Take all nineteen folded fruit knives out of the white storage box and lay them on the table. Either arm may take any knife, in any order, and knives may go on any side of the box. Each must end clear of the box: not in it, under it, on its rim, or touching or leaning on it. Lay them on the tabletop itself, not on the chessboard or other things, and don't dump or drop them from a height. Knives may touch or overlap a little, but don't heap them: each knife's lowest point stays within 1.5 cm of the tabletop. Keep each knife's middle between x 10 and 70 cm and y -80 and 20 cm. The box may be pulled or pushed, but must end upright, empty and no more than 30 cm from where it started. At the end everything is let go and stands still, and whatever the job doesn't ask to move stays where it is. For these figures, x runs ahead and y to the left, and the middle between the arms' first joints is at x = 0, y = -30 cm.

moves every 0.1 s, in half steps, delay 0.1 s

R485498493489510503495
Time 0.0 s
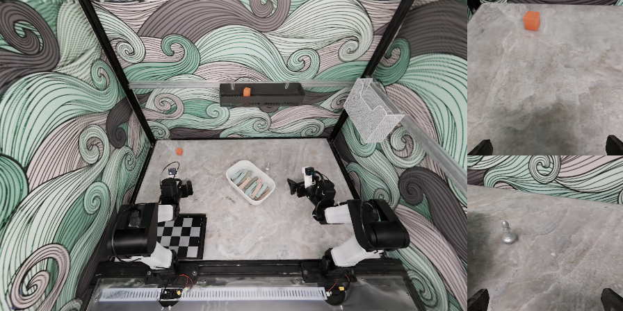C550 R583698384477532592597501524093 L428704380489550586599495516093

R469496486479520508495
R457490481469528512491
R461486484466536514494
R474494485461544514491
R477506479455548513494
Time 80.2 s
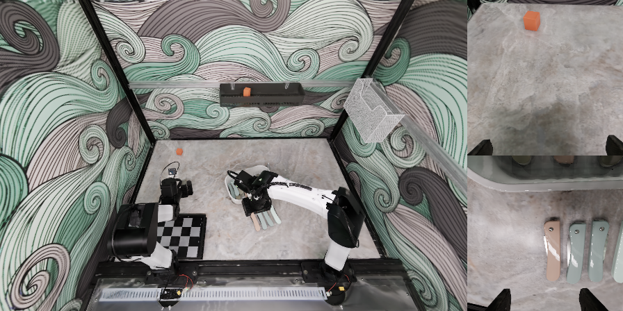C550 R527697340499600506597499525057 L428704380489550586599495516093

R516478589515500495500
R511494563511498493500
R506496567512498496500
R504492570514500497500
R497486582516500500500
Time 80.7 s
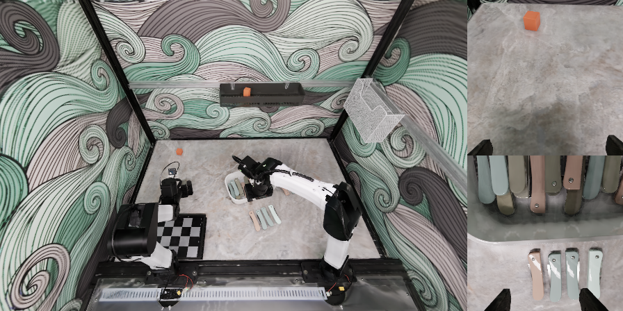C550 R529693354500599513597497523057 L428704380489550586599495516093

R502490567514502499500
R502492555513500498500
R499494548512500500500
R496492554512500500500
R497494552512502500500
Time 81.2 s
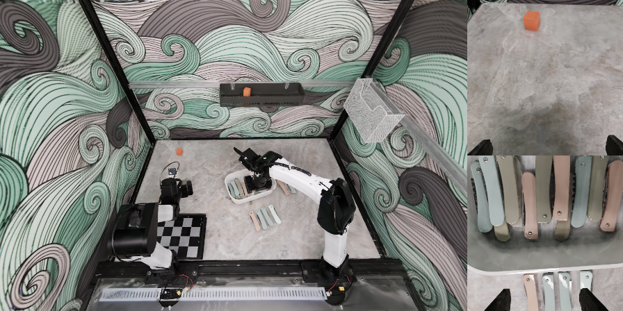C550 R530692363499598517598497521057 L428704380489550586599495516093

R497494545512500500500
R498494538512500500500
R498492538510500499500
R497492540511500502500
R497494540509500501500
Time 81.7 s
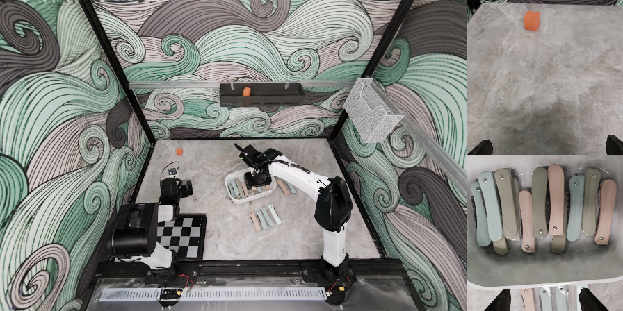C550 R530692368499598520598497521057 L428704380489550586599495516093

R498496534509502501500
R497496528507500500500
R497496524507500500500
R498496522507500500500
R499496521507500500500
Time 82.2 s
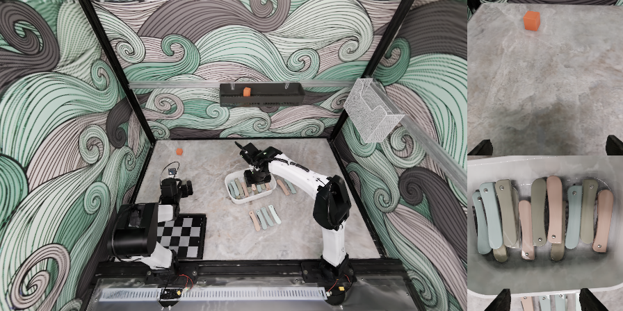C550 R530692370498598522598497521057 L428704380489550586599495516093

R498496520507500500500
R498496520507502500500
R499496518
R499498513
R500498507
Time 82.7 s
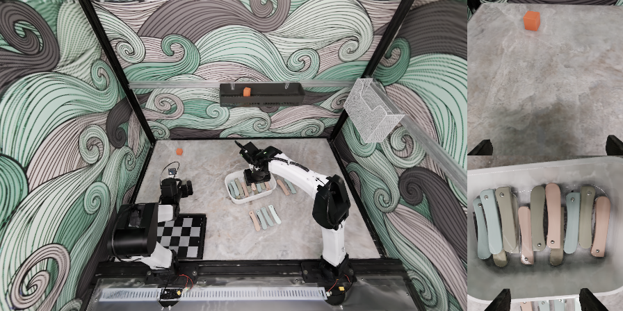C550 R529691372499597524598496520057 L428704380489550586599495516093

hold
hold
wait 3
R495520513498500499500
R491538527496500500500
R487562541494500499500
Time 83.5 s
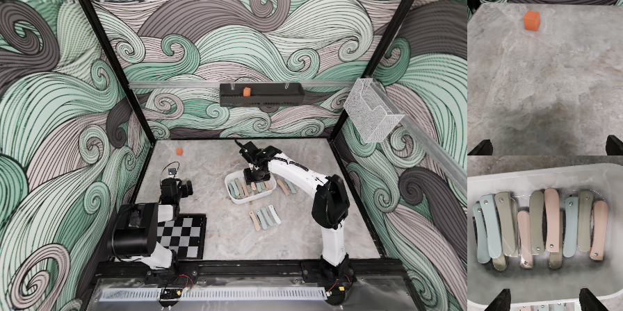C550 R529692374499597525598496520057 L428704380489550586599495516093

R488574547494500499500
R486562538495498501500
R486560531
R484560527497496505500
R483562520499496506500
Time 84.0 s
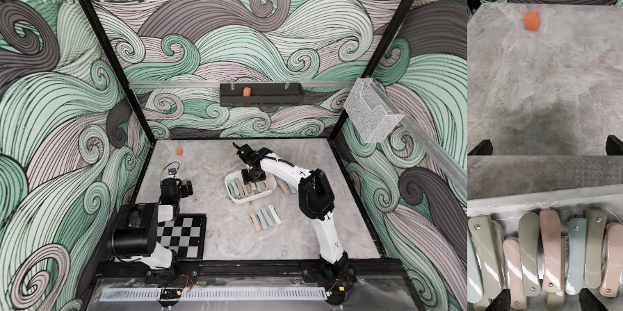C550 R528706382502598522598494519057 L428704380489550586599495516093

R488566512
R491554504
R494544494
R497532493
R501524491
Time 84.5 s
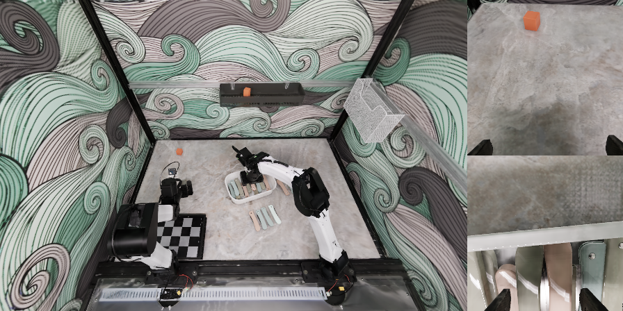C550 R526715386500597523598495520057 L428704380489550586599495516093

R503520490495500501500
R505518487493500500500
R505520484491498499500
R505520484491498499500
R505520484491498499500
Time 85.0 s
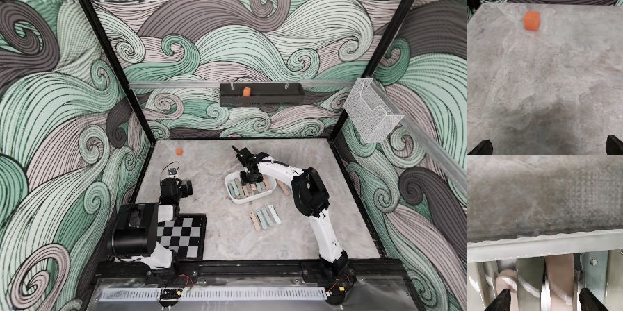C550 R526715386500597524598495520057 L428704380489550586599495516093

R505518484493500500500
R505514484493500500460
R503510488496500500460
R506508490495500497460
R506506490495500497460
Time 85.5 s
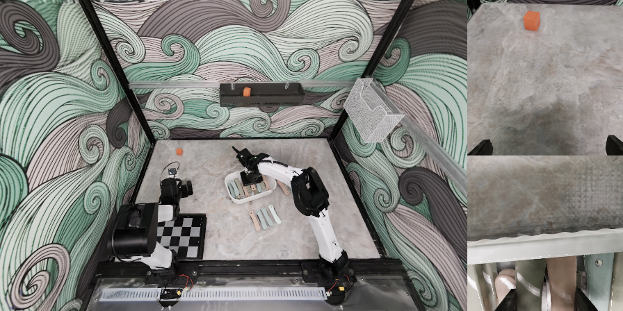C550 R526716386499597523598497520045 L428704380489550586599495516093

R506486490497500498460
R506466490
R505428487
R506392483
R516368470
R521354461508500507490
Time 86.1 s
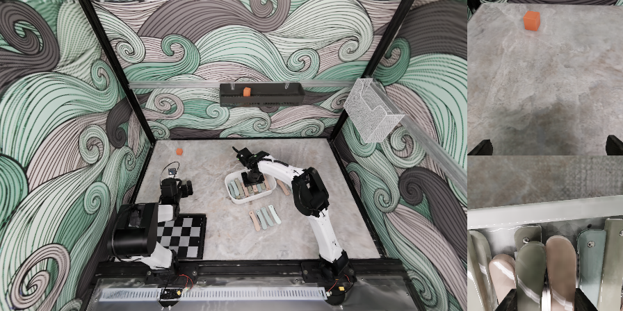C550 R528713383502598517598494520044 L428704380489550586599495516093

R527360451509500508490
R530376446509500505490
R520416463505500503490
R511450478
R502468492
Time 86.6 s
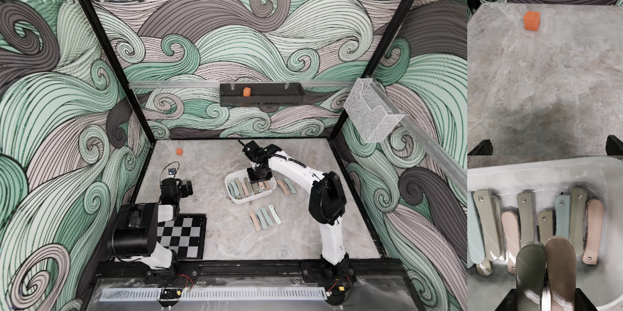C550 R533695375501598519598495520044 L428704380489550586599495516093

R498470496505500503490
R496470500507500504490
R497470501507500504490
R496470502509502505490
R496470502507502504490
R496476502505500503490
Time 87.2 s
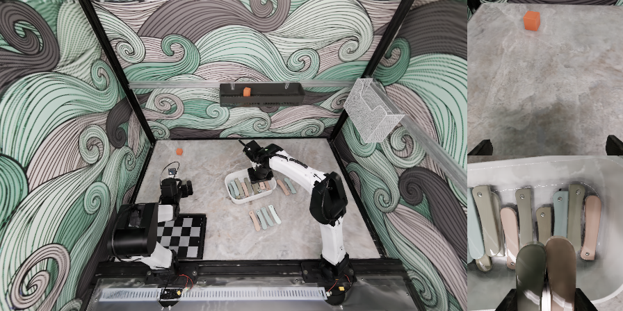C550 R534694375501598519598495520044 L428704380489550586599495516093

R497488501
R496496502
R495496504
R495496504
R495496504
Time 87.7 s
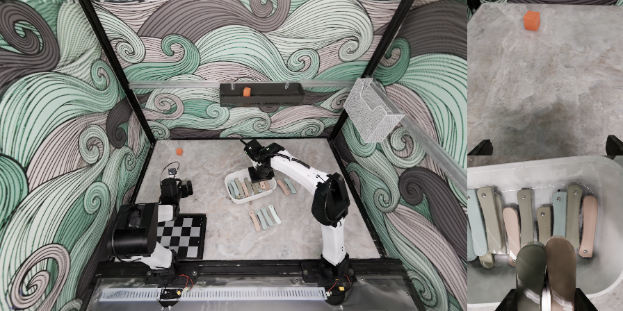C550 R534692374500598520598496520044 L428704380489550586599495516093

R496498502
R499502502
hold
R501504503
R501504503
hold
R502504501
R502504501
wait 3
R523504481
R544504461500498500490
